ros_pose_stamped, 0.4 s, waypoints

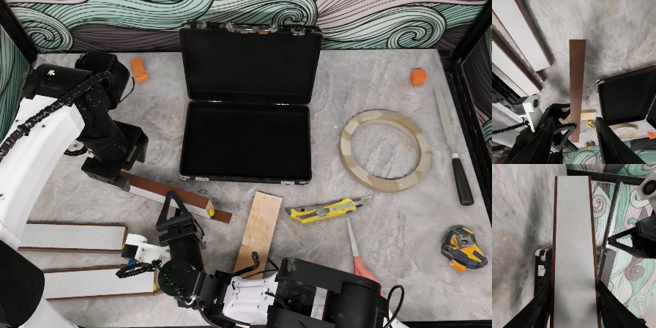R 278 142 108, 97 24 -5, 2 14 99, 58. L 313 216 178, -2 -13 -99, 94 -35 2, 55. Camera -1 7 840, 45 0 -89, 0 -100 0
right_pose: {position: {x: 0.2778, y: 0.1416, z: 0.1082}, orientation: {x: 0.406, y: 0.602, z: 0.513, w: 0.458}}
right_gripper: {position: 0.0579}
left_pose: {position: {x: 0.3128, y: 0.2157, z: 0.1782}, orientation: {x: 0.819, y: 0.570, z: -0.046, w: 0.045}}
left_gripper: {position: 0.0550}

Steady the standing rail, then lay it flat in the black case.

right_pose: {position: {x: 0.2768, y: 0.1435, z: 0.1149}, orientation: {x: 0.408, y: 0.601, z: 0.518, w: 0.452}}
right_gripper: {position: 0.0182}
left_pose: {position: {x: 0.3144, y: 0.2134, z: 0.1297}, orientation: {x: 0.821, y: 0.566, z: -0.050, w: 0.048}}
left_gripper: {position: 0.0547}
